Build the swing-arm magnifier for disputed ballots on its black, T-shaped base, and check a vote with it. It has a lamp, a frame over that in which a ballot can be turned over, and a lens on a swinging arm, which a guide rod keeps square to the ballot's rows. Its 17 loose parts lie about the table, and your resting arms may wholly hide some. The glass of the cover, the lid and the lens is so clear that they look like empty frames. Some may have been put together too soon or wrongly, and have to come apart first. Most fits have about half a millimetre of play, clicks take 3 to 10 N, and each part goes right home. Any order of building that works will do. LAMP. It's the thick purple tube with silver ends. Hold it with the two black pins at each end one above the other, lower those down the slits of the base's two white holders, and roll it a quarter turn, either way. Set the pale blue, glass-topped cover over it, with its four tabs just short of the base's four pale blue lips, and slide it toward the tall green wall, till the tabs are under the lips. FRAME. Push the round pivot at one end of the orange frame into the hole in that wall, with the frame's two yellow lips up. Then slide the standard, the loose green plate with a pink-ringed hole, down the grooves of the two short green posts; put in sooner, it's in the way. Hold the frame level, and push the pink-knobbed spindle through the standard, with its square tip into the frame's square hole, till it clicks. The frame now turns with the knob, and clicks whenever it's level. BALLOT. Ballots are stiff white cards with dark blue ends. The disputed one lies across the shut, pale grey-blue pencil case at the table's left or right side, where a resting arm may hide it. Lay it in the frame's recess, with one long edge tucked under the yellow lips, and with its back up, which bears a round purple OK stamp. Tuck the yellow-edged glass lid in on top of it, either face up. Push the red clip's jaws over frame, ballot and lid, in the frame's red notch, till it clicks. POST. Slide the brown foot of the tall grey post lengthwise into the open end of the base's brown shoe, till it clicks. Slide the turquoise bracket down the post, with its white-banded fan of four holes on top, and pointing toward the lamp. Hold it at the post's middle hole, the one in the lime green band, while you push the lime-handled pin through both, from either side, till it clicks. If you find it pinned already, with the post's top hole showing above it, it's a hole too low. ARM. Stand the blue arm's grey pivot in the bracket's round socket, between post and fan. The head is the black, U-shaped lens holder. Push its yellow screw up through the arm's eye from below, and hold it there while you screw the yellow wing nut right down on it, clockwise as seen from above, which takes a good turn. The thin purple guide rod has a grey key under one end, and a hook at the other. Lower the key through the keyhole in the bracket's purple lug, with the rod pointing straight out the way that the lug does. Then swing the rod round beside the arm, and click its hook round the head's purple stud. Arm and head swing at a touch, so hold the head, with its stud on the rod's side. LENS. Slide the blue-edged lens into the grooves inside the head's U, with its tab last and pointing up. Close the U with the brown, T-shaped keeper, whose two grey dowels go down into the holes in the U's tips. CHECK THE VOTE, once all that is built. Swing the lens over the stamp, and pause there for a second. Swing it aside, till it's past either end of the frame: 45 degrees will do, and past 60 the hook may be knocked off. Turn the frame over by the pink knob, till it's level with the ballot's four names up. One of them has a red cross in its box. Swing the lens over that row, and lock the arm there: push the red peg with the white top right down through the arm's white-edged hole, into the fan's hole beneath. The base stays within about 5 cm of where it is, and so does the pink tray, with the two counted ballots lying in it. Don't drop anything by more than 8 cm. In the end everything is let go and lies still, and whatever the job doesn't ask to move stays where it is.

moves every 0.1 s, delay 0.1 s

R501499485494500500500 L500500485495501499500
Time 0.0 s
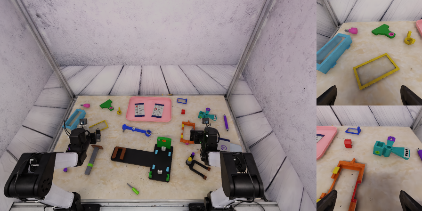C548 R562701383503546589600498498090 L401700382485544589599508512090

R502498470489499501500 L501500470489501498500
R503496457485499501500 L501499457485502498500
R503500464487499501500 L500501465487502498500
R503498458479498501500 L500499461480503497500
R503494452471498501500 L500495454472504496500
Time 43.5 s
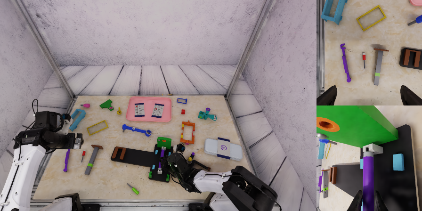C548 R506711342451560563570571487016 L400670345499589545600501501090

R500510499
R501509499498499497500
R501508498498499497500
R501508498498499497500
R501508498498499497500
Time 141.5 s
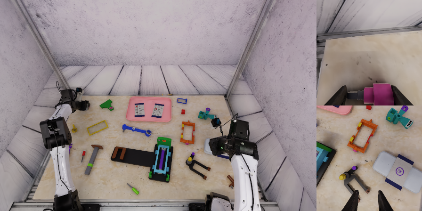C548 R566675346486583555597500526026 L370716446505570572600501492061

L500507497
L500507497
L500507497
L500507497
L500507496
L500507496
L500507496
L501507495497500499490
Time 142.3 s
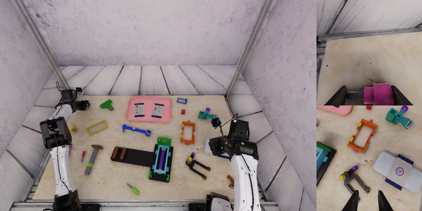C548 R566675346486583555597500526026 L370716446504569572600501493061

L501507495497500499490
L500495496498500500490
L500484496
L500480495
L500477494497501500490
L500470489498502500490
L500462485499504499490
L502452475504508501490
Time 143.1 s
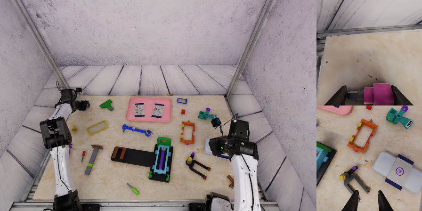C548 R566675346486583555597500526026 L370716444504572569600500493061

L506442467510512504490
L509443463512513504490
L507443470515512504490
L505444478517511504490
L507445480517511504490
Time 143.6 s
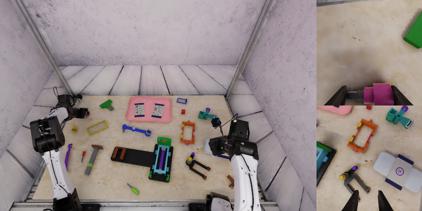C548 R566675346486583555597500526026 L375716424511578562599499485061

L507445479517511503490
L508446479517511503490
L503446493518509503490
L503448492518509503490
L505450489517510503490
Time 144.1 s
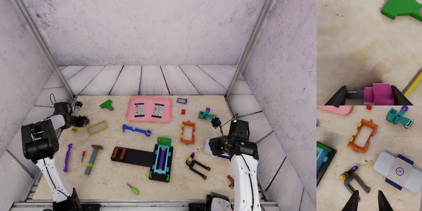C548 R566675346486583555597500526026 L380715409515578561597498477061

L508454477515510502490
L509453475516511502490
L509453476517511502490
L510454477517511502490
L511458477516511502490
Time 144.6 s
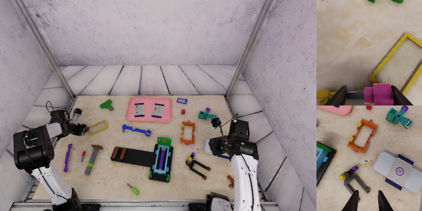C548 R566675346486583555597500526026 L384714393521577560595498470061

L512462476516511502490
L511465478516510502490
L507466489516508502490
L504471498516507502490
L502476503515506502490
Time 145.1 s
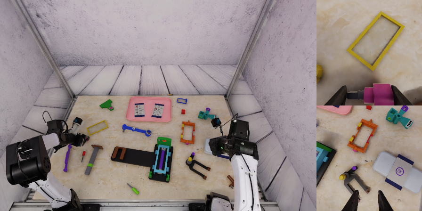C548 R566675346486583555597500526026 L390713378525577559593497464061

L501480503515506502490
L500478505515505502490
L498475512515504502490
L498479512512504501490
L498482512510503501490
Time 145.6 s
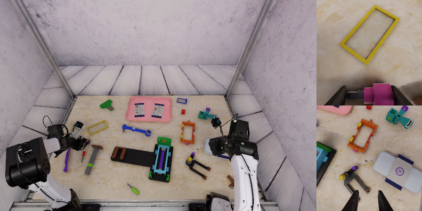C548 R566675346486583555597500526026 L391716375526575561592499462061

L498485512509503501490
L499488511509503500490
L499490511508503500490
L499492509507503500490
L499492508506502500490
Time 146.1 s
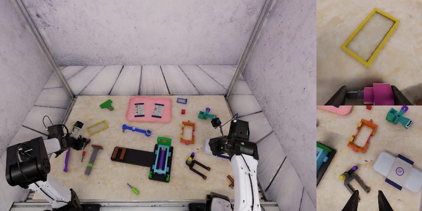C548 R566675346486583555597500526026 L391716376526573563592500461061

L499492506505502500490
L499492505504502500490
L499492504504501500490
L499492504504501500490
L499492504504502500490
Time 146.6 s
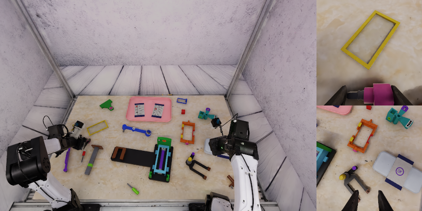C548 R566675346486583555597500526026 L391716377527572564592501461061

L499492504503501500490
L499492504503501500490
L499492504503501500490
L499492504503501500490
L499493504503501500490
L500493504503501500490
L500493504
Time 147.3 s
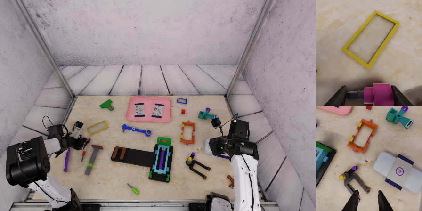C548 R566675346486583555597500526026 L391716377527572564592501460061

L499494504
L499494504
L499495503
L498495503
L498495503
L498495503
L499496503
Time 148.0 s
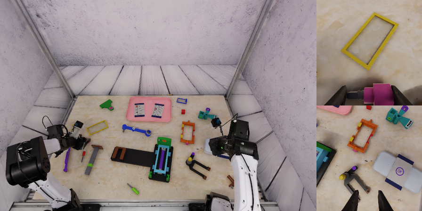C548 R566675346486583555597500526026 L391716377528571565591501460061

L499496502
L500497501
hold
hold
hold
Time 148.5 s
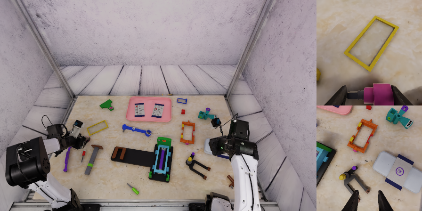C548 R566675346486583555597500526026 L391714378527570566591502460061

hold
L500502500
L500503500
L500505500
L500506500
L501508499
L501511498
L502512497
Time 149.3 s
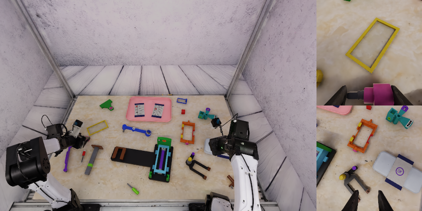C548 R566675346486583555597500526026 L390714379527569567591504460061

L503513495496500499490
L503514494496500499518
L503514494495500498518
L503514494495500498516
L503514494495500498500
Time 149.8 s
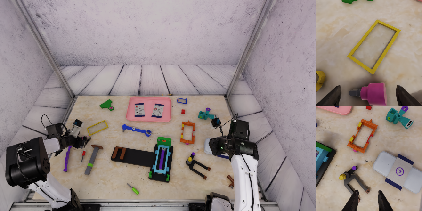C548 R566675346486583555597500526026 L390713379527569568591505460077

L503513494496500499500
L503509495497500499500
R499506512495504502500 L501501489497500499500
R498512525490508503500 L499494483497500499500
R495517536487511504540 L498489480
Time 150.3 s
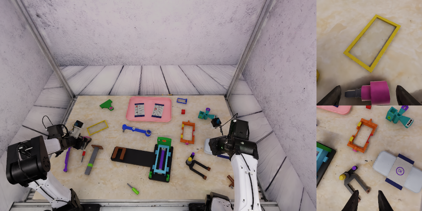C548 R565676347486584553597501524026 L391716378528571565591502460077

R494518542486513504540 L496482482
R496512535491512502540 L497482487
R495510534491513501525 L499481485
R492514533489512500516 L500480482498501499500
R491516530488511500500 L500478482
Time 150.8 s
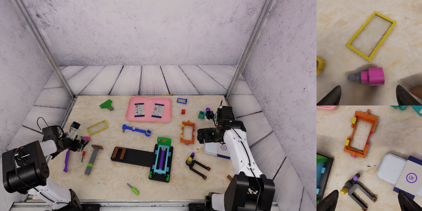C548 R562684361486592536599510513087 L389712373527572564592501460077

R490520530486511499500 L507473479496498499500
R490520529486512498500 L512469476493496500500
R489517528487511497500 L514468476492495500500
R489519525486510496500 L514468474491493501500
R490520523485510496500 L515469471489492501500
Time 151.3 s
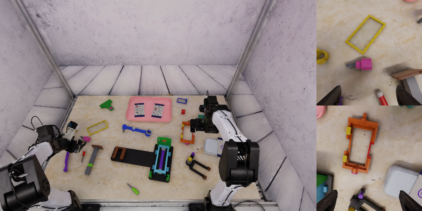C548 R557692375489597522599511501089 L391701365525574562592500462077

R490520523484510495500 L514470469489492501500
R489523523484510495500 L513466470491492501500
R488524522485509494500 L513465470492492501500
R489524519485509493500 L513466471493492502500
R493517508488506494500 L509477478494493501500
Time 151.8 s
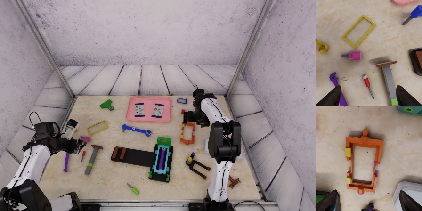C548 R552700390494599510599507490089 L398689356521579558594499467077

R495516503490505495500 L506481481495494501500
R496514499491505495500 L504483483496494501500
R495515504492504495500 L505480484497495502500
R494517503493503495500 L504477487500495503500
R495516500493502496500 L503480489500496502500
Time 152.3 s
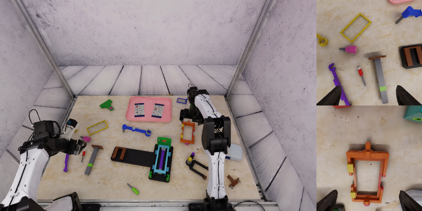C548 R549705396498600504599503484089 L401682351518582555596499471077

R497513497493502496500 L502485490499496502500
R499510498495501497500 L501487491499496501500
R499510497496501498500 L502487491500497502500
R499511496497500498500 L501486491501497502500
R500513497 L502485491501497502500
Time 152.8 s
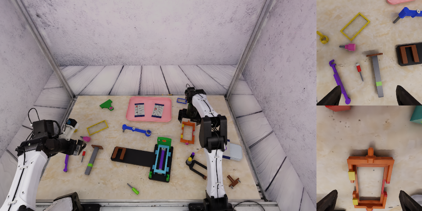C548 R548708398499600502598502482089 L403679348517583554596499472077

R500513497 L500486493501497501500
R500513496497500499500 L500489496501497501500
R500513494496500499500 L499491497501497501500
R500513493496500499500 L498492498501498502500
R500511494496500498500 L498492498502498502500
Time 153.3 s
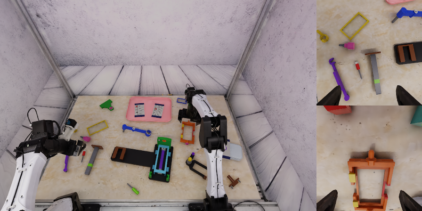C548 R548709398499600503598502482089 L404677346516583553596498473077

R500511494496500498500 L498491499502498502500
R500509495497500499500 L499492499502498501500
R500507495497500499500 L499494500
R500504496
hold
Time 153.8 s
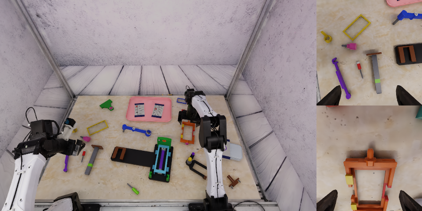C548 R548711397499600500598501482089 L403675346514582555597500475077

hold
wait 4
R501506500
R502512501
R502516501501500500500
R502517503
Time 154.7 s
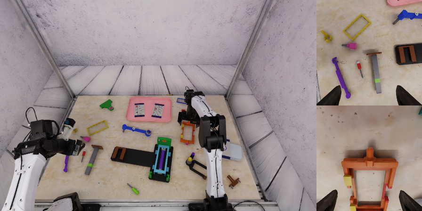C548 R548713396500600498598500482089 L403675346514582555597500475077

R502514504
R502509506503500500500
R502508505
R501507505
R501509504
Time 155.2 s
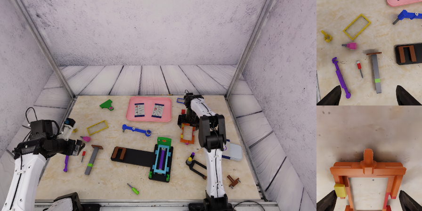C548 R548718395500600497598499482089 L403675346514582555597500475077

R501507505
R501504506
R501502506
R501501505
R501501504
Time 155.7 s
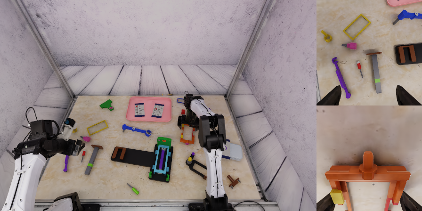C548 R548720395500600498598500482089 L403675346514582555597500475077

R501501503501500500460
R501501502500500500460
R501501502500500500460
R501500502500500500460
R501500501500500500460
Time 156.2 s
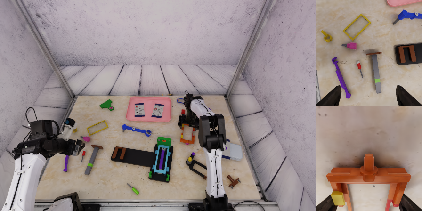C548 R548720396500600499598500482082 L403675346514582555597500475077

hold
hold
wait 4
R501490499
R501480498
R501474498
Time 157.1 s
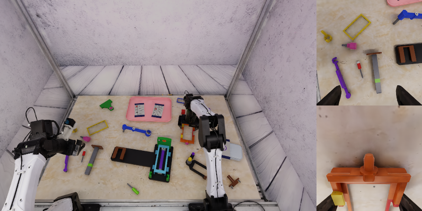C548 R548720396500600499598500482082 L403675346514582555597500475077

R501470498500501501490
R502464495
R501458492499501500490
R501445491500500500490
R501433492502500501490
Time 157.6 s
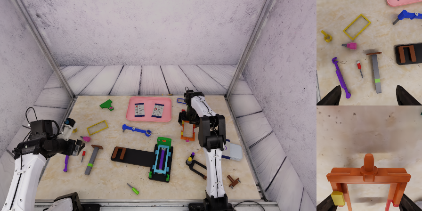C548 R548712397500600499598500482082 L403675346514582555597500475077

R491427487505500501490
R480424480506500501490
R471435471504501501490
R462442469505501501490
R463454469504502501490
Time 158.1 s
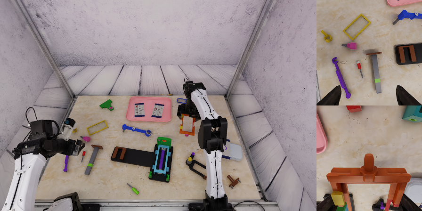C548 R543694395500600503598501482082 L403675346514582555597500475077

R466463468503503501490
R469470466503504501490
R471473466503504501490
R470474465504503502490
R469473467505503502490
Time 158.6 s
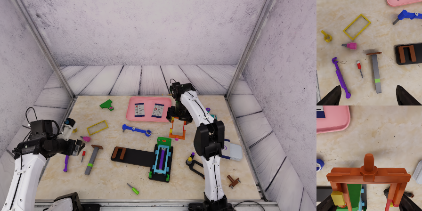C548 R528687384500600503599501483082 L403675346514582555597500475077

R471476467505503502490
R473478466505503502490
R475481463504503502490
R477482462504504502490
R478483461504504502490
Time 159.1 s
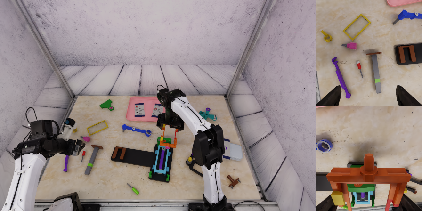C548 R516685370500600502599500484082 L403675346514582555597500475077

R479485460504503502490
R481487460504503502490
R484489459504503503490
R486491458504504503490
R488492459504504503490
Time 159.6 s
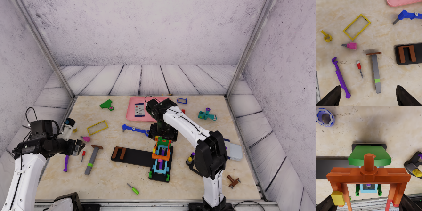C548 R507686354501600500599499484082 L403675346514582555597500475077

R489500462505503503490
R491508466505502503490
R494512470504502503490
R498512486504502503490
R501510500504502504490
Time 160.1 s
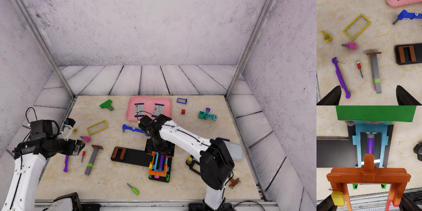C548 R504692339503600499599496485082 L403675346514582555597500475077

R503507507504502503490
R504506508504501503490
R506505507503501502490
R506504505
R506501505
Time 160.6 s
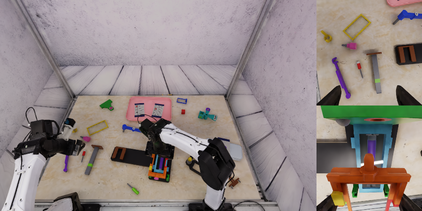C548 R504698340502600500599498483082 L403675346514582555597500475077

R505500507
R506501508501499500490
R507502508
R506501508500499499490
R504498506
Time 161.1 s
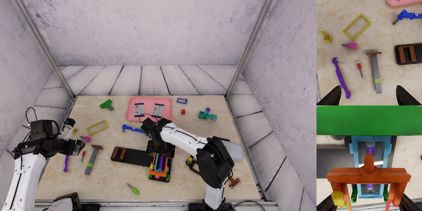C548 R505700342502600500598498483082 L403675346514582555597500475077

R503495504
R502492503
R502491503
R502491503
R502492502
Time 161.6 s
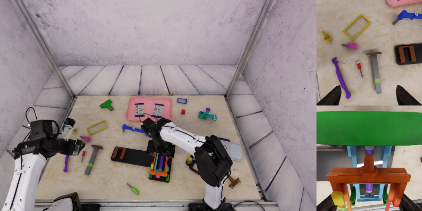C548 R505701343503600499599497483082 L403675346514582555597500475077

R502492502
R502493501
R501493500
R501494499
R501494499
